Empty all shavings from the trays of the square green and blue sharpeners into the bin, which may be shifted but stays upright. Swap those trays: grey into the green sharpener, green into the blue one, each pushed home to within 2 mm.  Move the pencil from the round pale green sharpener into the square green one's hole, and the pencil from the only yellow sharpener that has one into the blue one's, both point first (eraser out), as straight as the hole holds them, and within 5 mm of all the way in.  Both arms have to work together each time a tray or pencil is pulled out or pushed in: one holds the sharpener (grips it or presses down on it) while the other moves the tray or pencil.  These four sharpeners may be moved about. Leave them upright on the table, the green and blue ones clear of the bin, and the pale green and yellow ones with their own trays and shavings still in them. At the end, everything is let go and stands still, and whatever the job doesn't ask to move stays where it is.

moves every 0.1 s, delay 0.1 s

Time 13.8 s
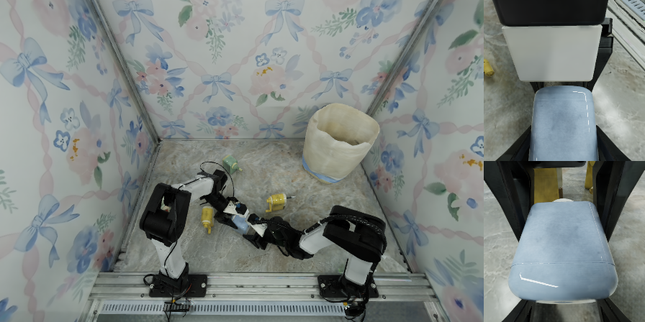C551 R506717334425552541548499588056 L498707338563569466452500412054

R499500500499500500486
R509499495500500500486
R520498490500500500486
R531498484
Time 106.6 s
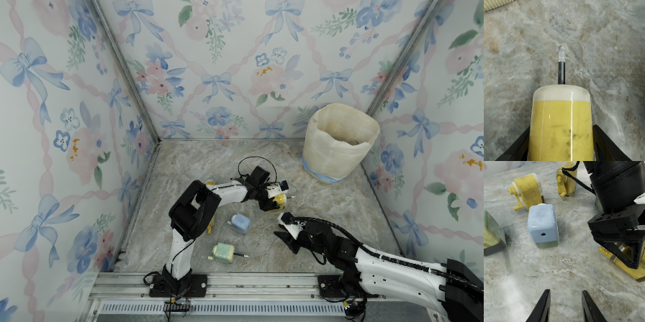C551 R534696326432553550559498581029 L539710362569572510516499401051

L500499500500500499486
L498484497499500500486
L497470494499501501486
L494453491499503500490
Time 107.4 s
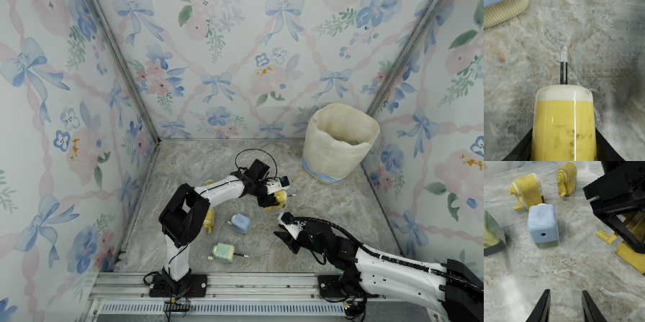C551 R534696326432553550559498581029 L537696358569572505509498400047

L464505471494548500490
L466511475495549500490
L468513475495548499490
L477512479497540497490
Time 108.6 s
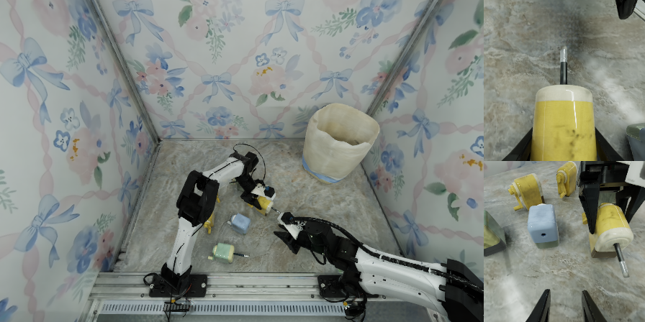C551 R534696326432553550559498581029 L523706357556574463442503419047

R504500511501494503500 L499515492493501498490
R512503523501495502500 L498512492492501498490
R515507528501494501500 L499508493493501498490
R516509526500496499500 L499505492493501498490
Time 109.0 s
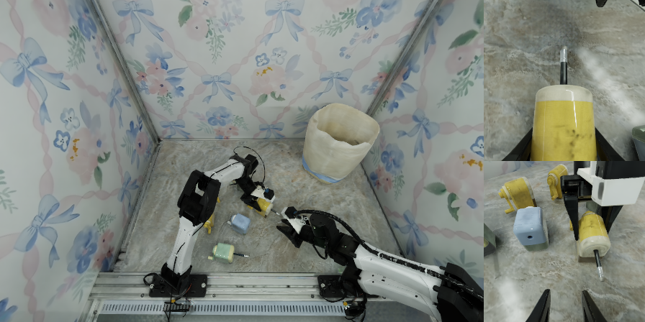C551 R538697333432551552560499580029 L523709357555574463442503419047

R513508521500498499500 L499503492493500498490
R502501509501496500500 L499503492493500498490
R496497503502496501500 L499503492493501498490
R494495500501496501500 L499503493494501499490
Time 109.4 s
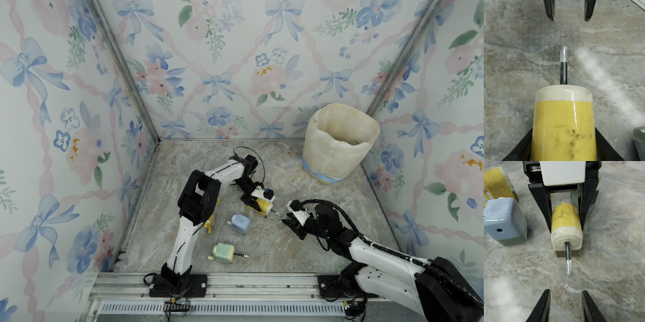C551 R544701340433553552561500579029 L523709356556573462442502419047

R495495500501497501500 L498502494494501500490
R496496500 L498502495496500501490
R497497501 L499502495497500502490
R497497501 L499502495
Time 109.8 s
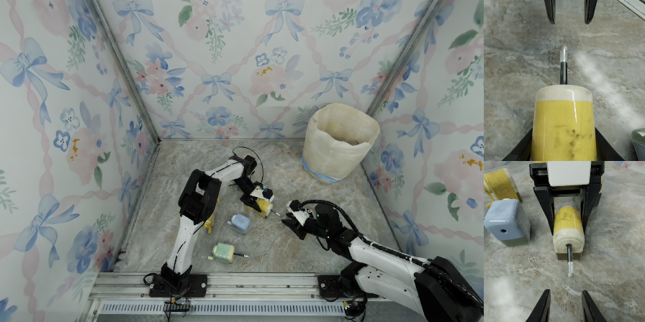C551 R543700339432553551560499580029 L523709356558571459442501419047

R498497502 L499502497
R499496502 L498502499
R499498501 L499502499
L499502499
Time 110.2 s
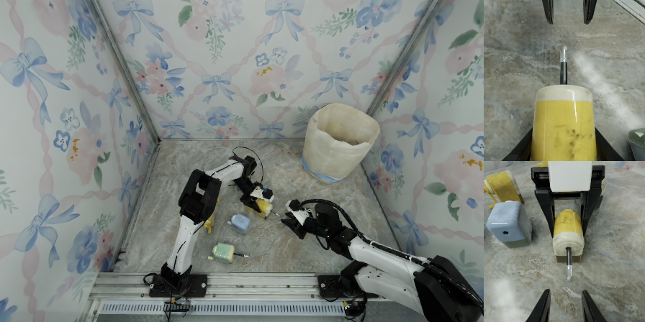C551 R543700340431552550559499581029 L523710355557570458442500419047

L499502499
L499502499
L499502499
hold
L499502499
hold
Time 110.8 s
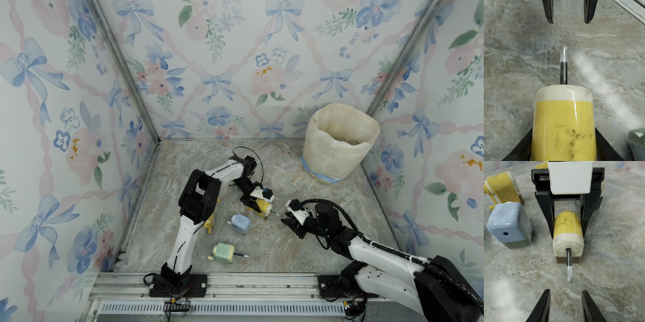C551 R543699340431552551559499581029 L523710355557570458442499419047

hold
hold
R494500507502500501500
R487500515504500502500
R483503519504501502500
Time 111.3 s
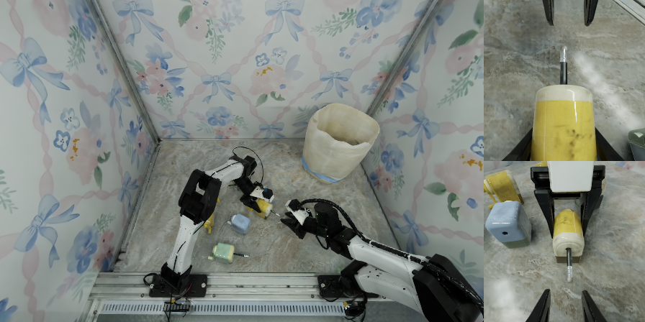C551 R542701340431553550559500581029 L523710355557570458442499418047

R480501520505501503500
R482502518504501503500
R485504516502501502500
R490500512
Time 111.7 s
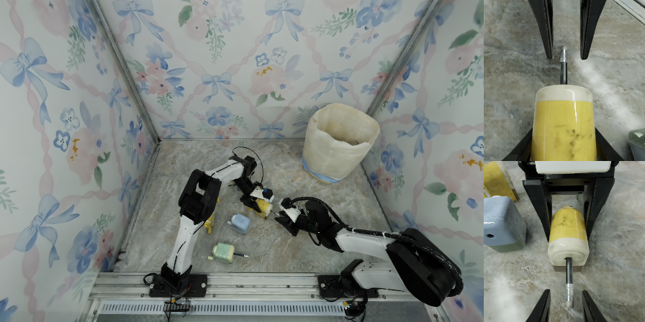C551 R537706344431554548558500582029 L523710355557570458442499418047

R494496508503502502500
R497493505503502502500
R498495503502501501500
R499496503
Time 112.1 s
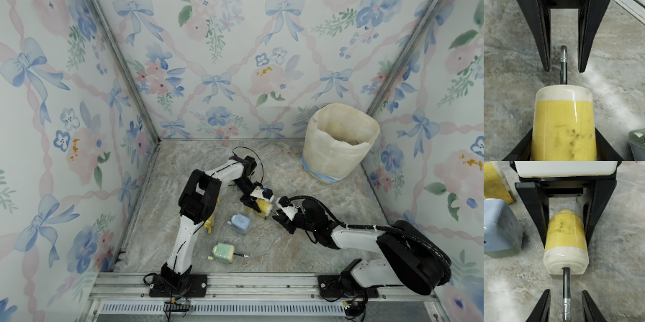C551 R535706346431554549558500582029 L523710355557570458442499418047

R499496502
R500498501
R500499501
hold
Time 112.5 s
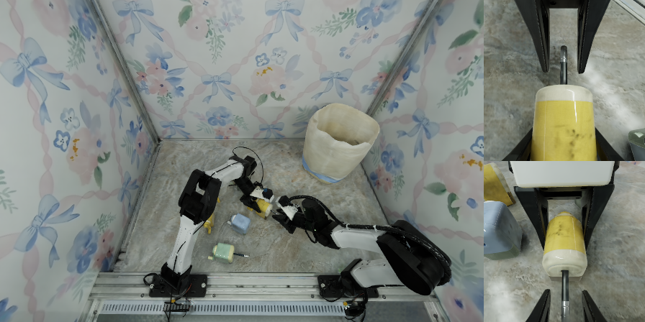C551 R535706347431553550558499581029 L523710355557570458442499418047

hold
hold
hold
hold
R500500499500500500471
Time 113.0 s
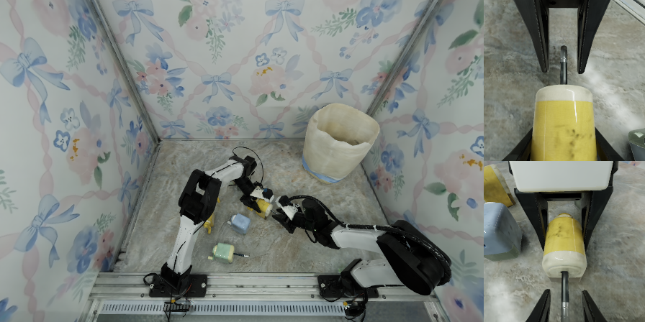C551 R535706347431553550558499581029 L523710355557570458442499418047

R500500499500500500471
R500500500500500500489
R500500500500500500495
R507501494500500500495
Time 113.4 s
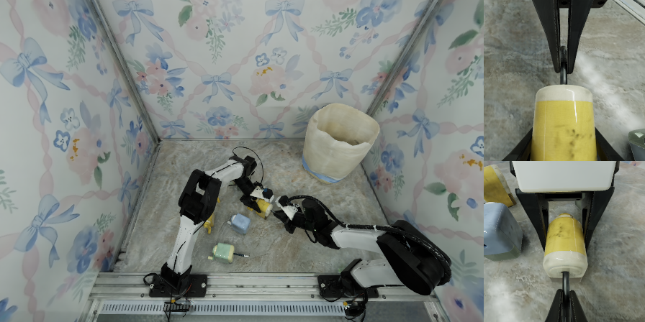C551 R535706347431553550558500581006 L523710355558570458442499418047

R514502488499500500495
R520503483
R523504480498499499495
R523504480498499499495
R523503481499499499495 L498501500
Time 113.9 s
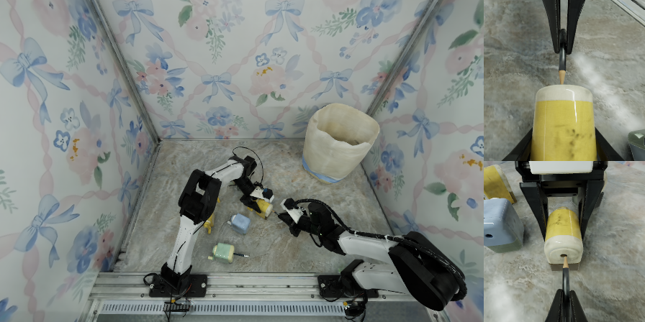C551 R541704343432551552560499580006 L523710355558570458442499418047

R504504475499497499495 L498501501501501501527
R485507470499496499495 L498501500501501501527
R466510462497493499495 L500478503506501496520
R460510462497493500495 L505452507512500490500
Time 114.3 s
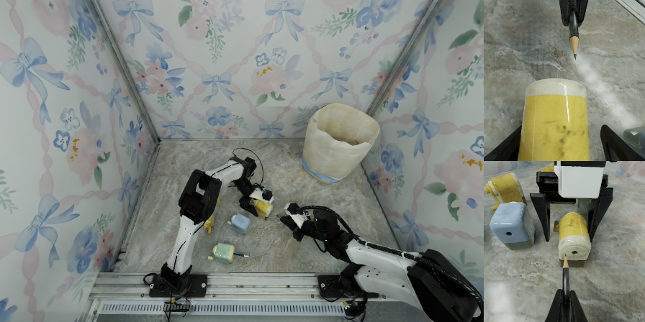C551 R538701336428548550556497583006 L522711354555572457442496419072

R468509470498495499495 L507431508517500487500
R476508478498496499495 L508414510521501484500
R489503492 L504419508520500485500
R495500501 L499432504516500487500
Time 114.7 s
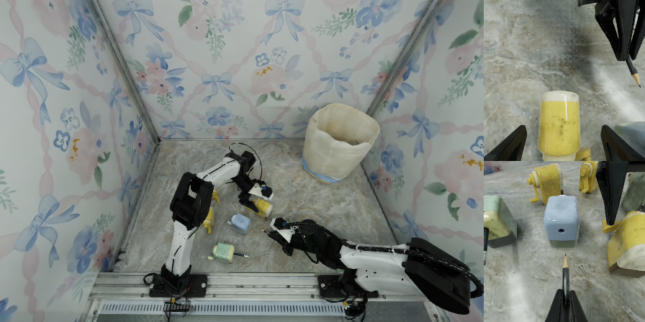C551 R527705324423551539545499589006 L522694354561573467442511419073

R499498505 L487456497509499491508
R499498504 L475474491502499495508
R499499502 L460486483496497497500
R499499502 L451489482494496498500
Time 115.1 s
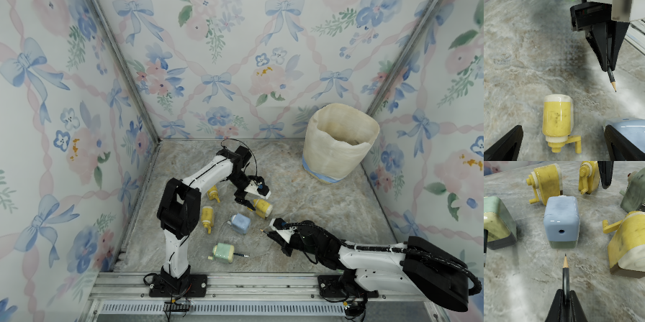C551 R527705324424550541547499588006 L515689350561573468444512418080

R499499502 L444489478493495498500
L443487476494495497500
L454492482495495497500
L466497489495496497500
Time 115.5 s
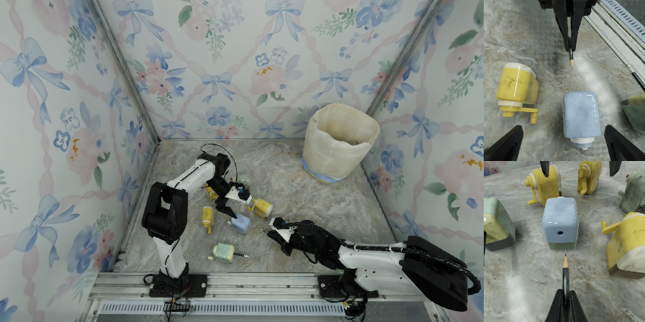C551 R526704325424550541547499588006 L497691343560572464449500414080

L484496498499498496500
L494493502502500496500
L500491504503500496500
L501491505503500496500
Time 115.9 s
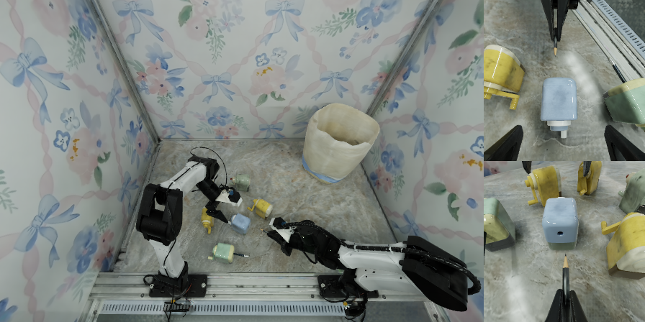C551 R526704325424550541547499588006 L491692340560570462452494413080

L501491505504500496500
L501491506504500496500
L501491506503499496500
L502491505503499496500
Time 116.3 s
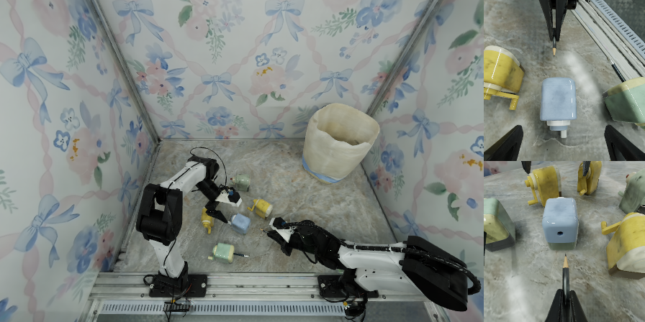C551 R526704325424550541547499588006 L490692340560570462451495413080

L503491504503499497500
L504492503502500497500
L503494502
L502496501
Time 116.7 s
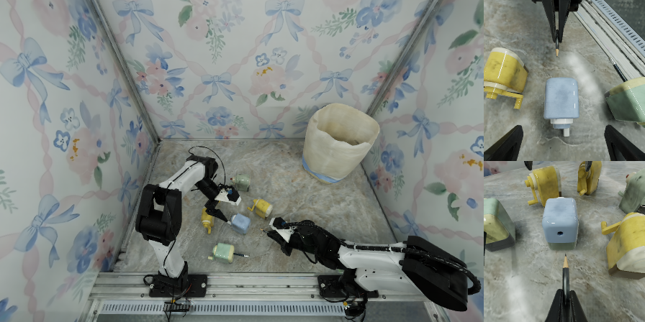C551 R526704325424550541547499588006 L491691341562569464451498413080

hold
hold
hold
hold
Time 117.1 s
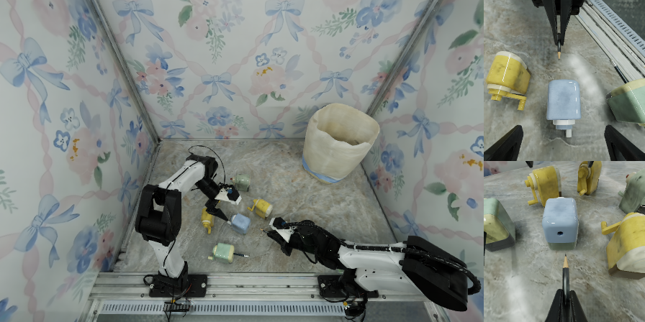C551 R526704325424550541547499588006 L491690342563569464451499413080

hold
L506513503502499500500
L512525506505498499500
L516538502504498499500
L520544498503498500500
L519540495501499500500
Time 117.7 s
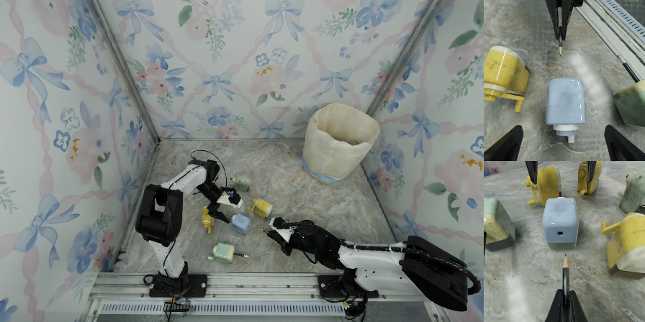C551 R526704325424550541547499588006 L493696341563569466452501412080

L516536494499498500500
R492501502501501501495 L510525497
R485502505502501502495 L505519497497498501500
R483504505501501502495 L504513499497498501500
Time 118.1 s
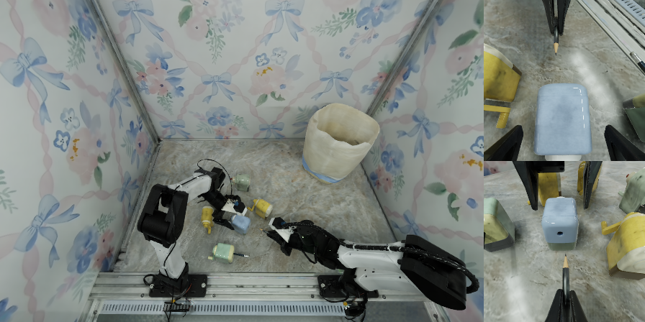C551 R525705325424551541547499588006 L496704338564569466452502412080

R485502505501501502495 L503512498496499502500
R487497505501501503495 L503512497496499502500
R488497504 L502512497496499502500
R493498503 L502512497496499501492
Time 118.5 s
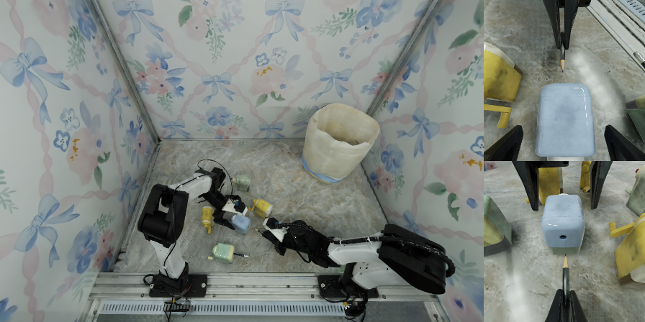C551 R521708326424551541547499588006 L497704339564569467452502412080

R496498501 L502512497497499501492
R499498500 L502510497497500501489
R499498500 L501507498498500501493
L501504500499500500470
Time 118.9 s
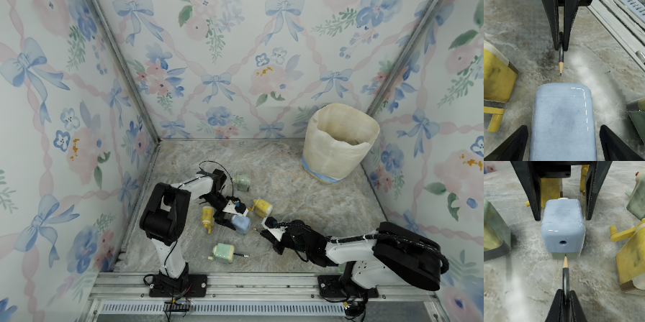C551 R520708327424550541547499588006 L497707338563569465453499412068

L500502500500500500473
L500501500500500500486
L500501500500500500487
L500501500500500500487
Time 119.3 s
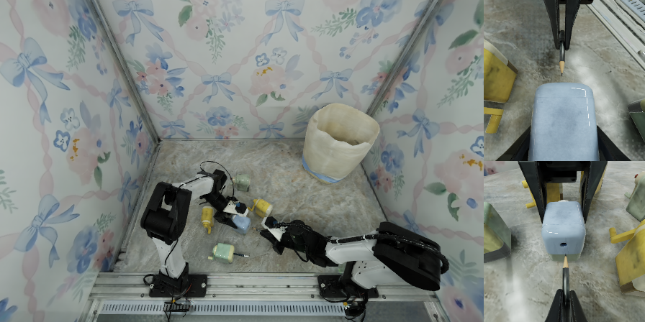C551 R520707327424549542548499588006 L497707338563569465453499412054

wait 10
R499501499
R497501498500499499495
R496501499
R495500502
R494498504
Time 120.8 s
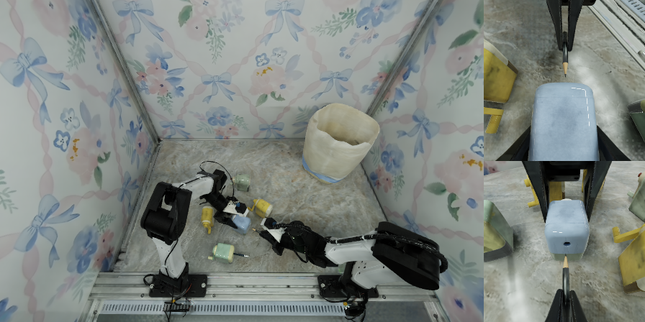C551 R519708326424550541547499588006 L498707338563569465453499412054

R492496505
R491495506
R492496505
R492496505
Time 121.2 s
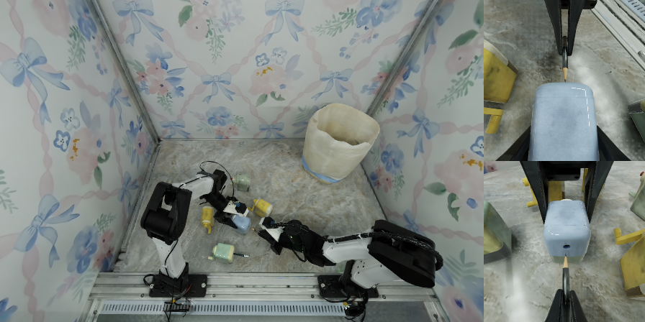C551 R518708327424551541547499588006 L498707338564569465453499412054

R492496505
R493495504
R495495504
R495494504
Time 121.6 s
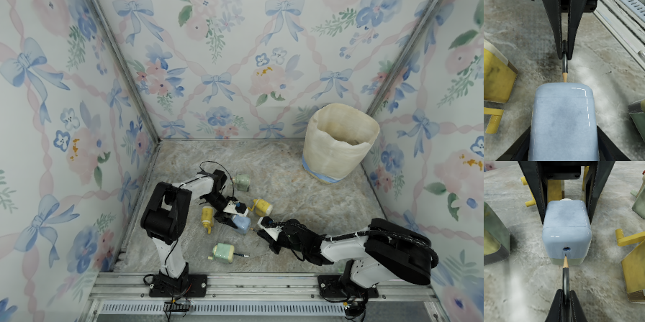C551 R517709327425552541547499588006 L498707338564569465453499412054

R495494504
R495494503
R495493503
R495493503
R495494503
R495494503
R495494503
R495494503
R495494503
R495493503
R501494500
R508494497
R507494497
R507494497
R507500496
R508503496
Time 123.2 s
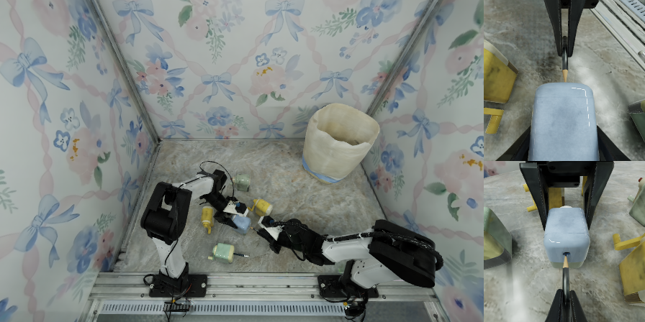C551 R517707327424550541547499588006 L498707338564569465453499412054

R508503496
R508503496
R506502497
R503502498
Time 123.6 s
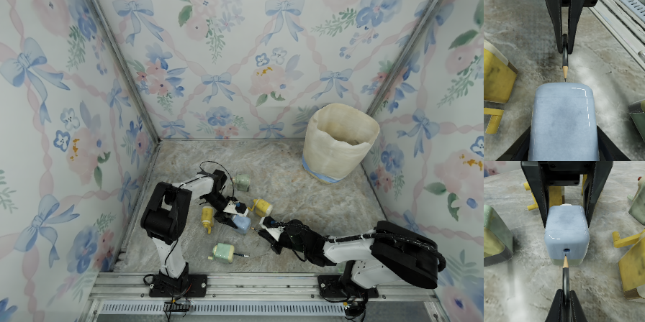C551 R518707327424550541547499588006 L498707338564569465453499412054

R502502499
R501502499
R501502499
hold
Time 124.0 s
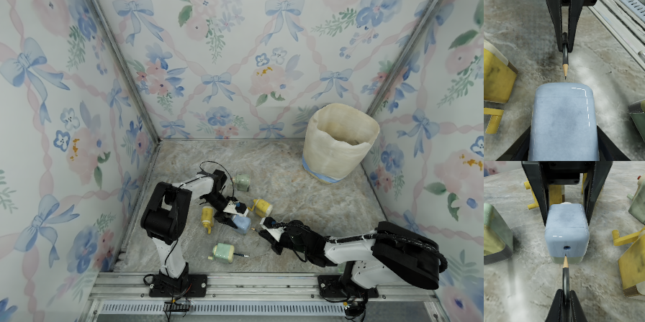C551 R518707327424550541547499588006 L498707338564569465453499412054

hold
R501500501
R501500502
R500500502499501499495
R500501503
R497500503
R495499504
R493498506
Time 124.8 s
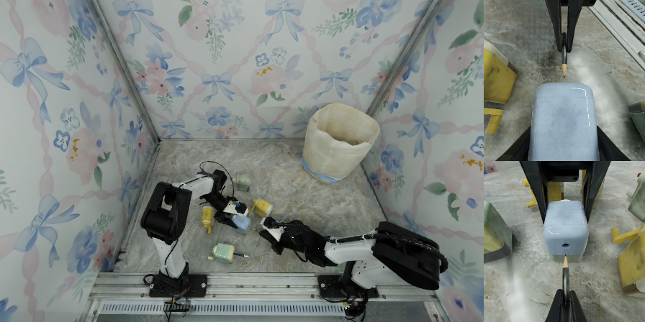C551 R519707326424551541547499588006 L498707338564569465453499412054

R491497506
R490499507
R491500506
R493501505
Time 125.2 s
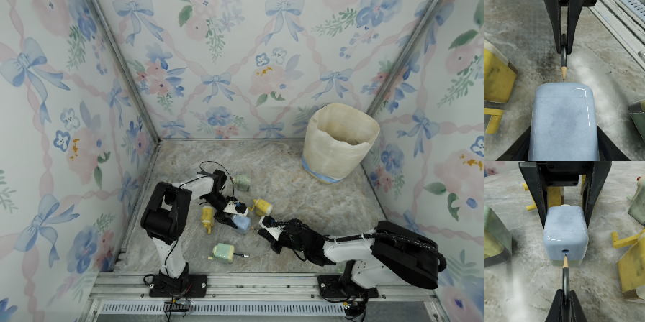C551 R517707327424550541547499588006 L498707338564569465453499412054

R494500504
R495500503
R495501503
R495501503
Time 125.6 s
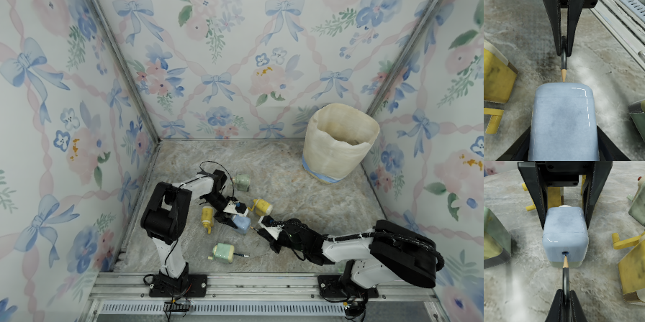C551 R517707328424550541547499588006 L498707338564569465453499412054

R496501503
R498500502
hold
hold
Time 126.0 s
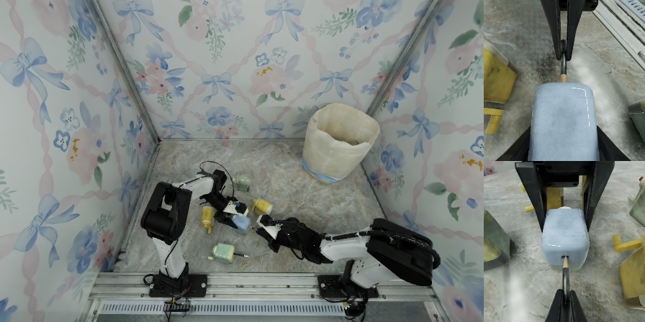C551 R516707328424551541547499588006 L498707338564569465453499412054

hold
R497500502501499501495
R493500503501499502495
R490500505502500503495
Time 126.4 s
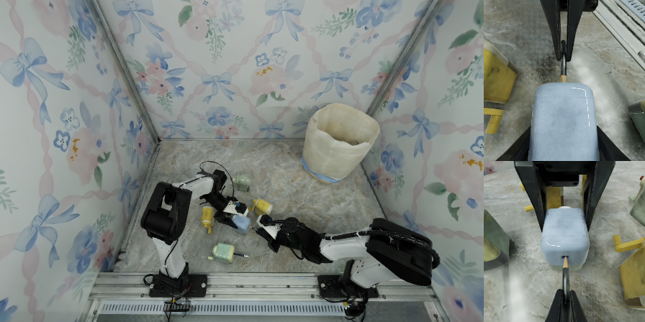C551 R515707329424551541547499588006 L498707338564569465453499412054

R489498506503500504495
R491498505502500503495
R493498505502500503495
R496498503
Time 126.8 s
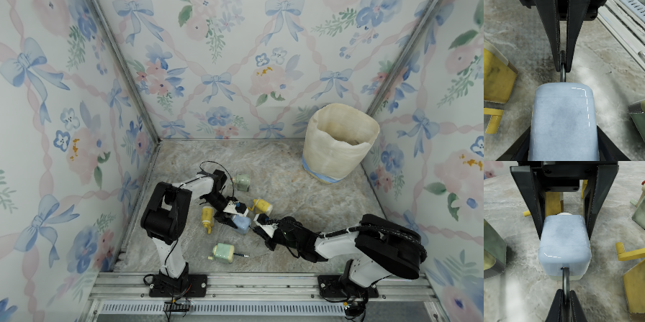C551 R512707330423549542547499588006 L498707338564569465453499412054

R497498501
R498499500
R498498501
R499498501
R499498501
R499498501
R499498501
R499498501
R498498501
R498498501
R498498500
R499498501
R499498501501500501525
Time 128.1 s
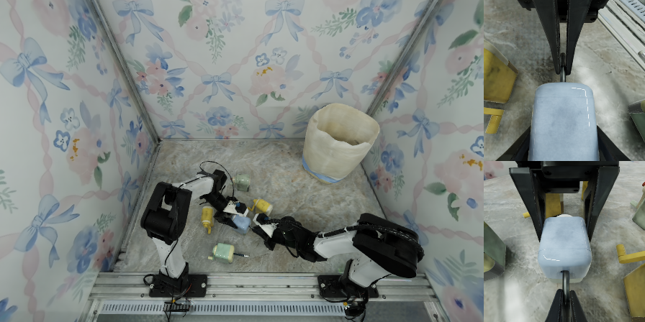C551 R512708331423548542547499588006 L498707338564569465453499412054

R499498501501500501525
R498498500501500501518 L499500500500500501528
R499497501 L499500500500500501528
R509497496499500499500 L501482501506500497519
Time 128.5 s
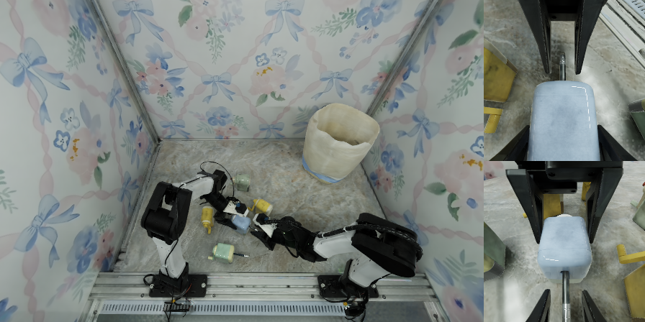C551 R512708331423548542547499588029 L497709338561571465452497412079

R518498491498500496500 L503460503513499492500
R527491485497500496500 L504442504520499488500
R534488481497500495500 L505431506524500487500
R531488483498500497500 L505445505518500489500
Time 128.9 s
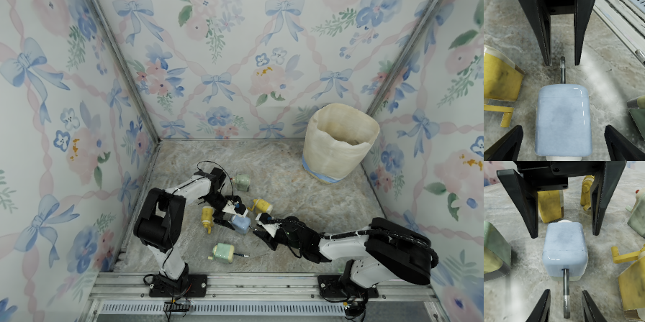C551 R516701329422545543547499588029 L497698339565572476453514413080

R526492487499500498500 L504463503511500492500
R519506490497499496500 L504478502505500495500
R514515492496499494500 L504482502503500495500
R510517493496499494500 L504482502503500495500
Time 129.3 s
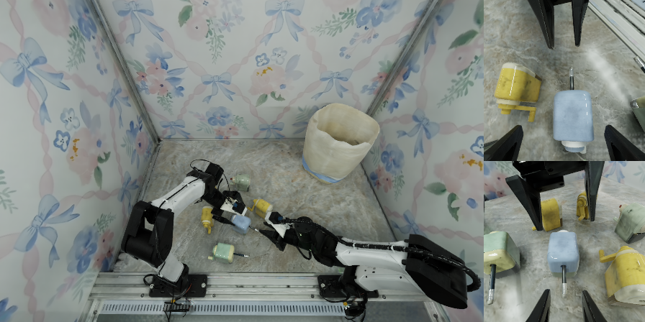C551 R520694327421542545548499588029 L497693339567572481453521414080

R508515493497499494500 L504482502503500495500
R507513493497499495500 L504481502504500495500
R507512494497499496500 L504481502504500495500
R506509495498499497500 L504482502503500495500
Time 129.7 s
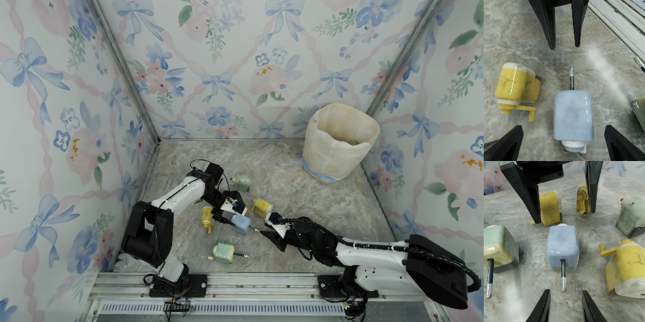C551 R521697327422545544548499587029 L497693339567572481453522414080

R504505496 L503486501502500496500
R501501498 L502492499500500497500
L501497498
hold
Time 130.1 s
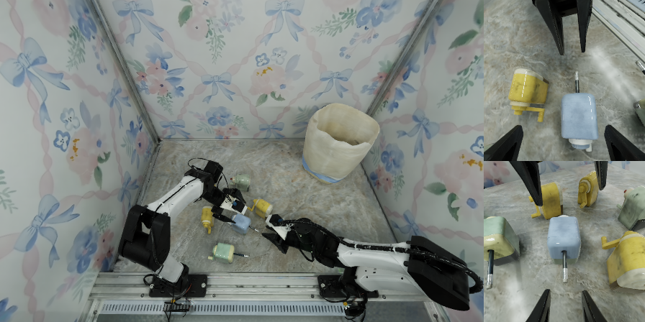C551 R522699326423547542548499588029 L498689340569570483454526415080

hold
hold
hold
hold
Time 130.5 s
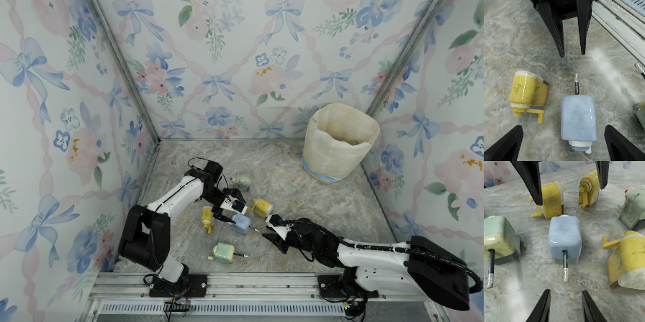C551 R522699325423547542547499588029 L498689340570570483454526415080

hold
hold
hold
hold
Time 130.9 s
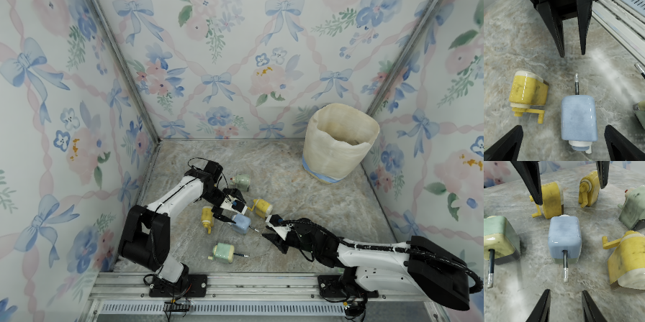C551 R522699325423547542547499588029 L498689340570570483454526415080

hold
hold
hold
hold
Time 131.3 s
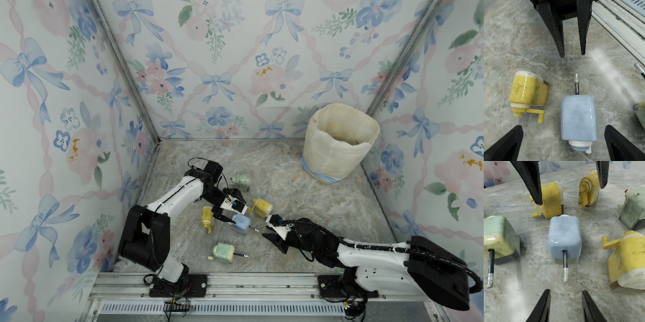C551 R522699325423547542547499588029 L498689340570570483454526415080

hold
hold
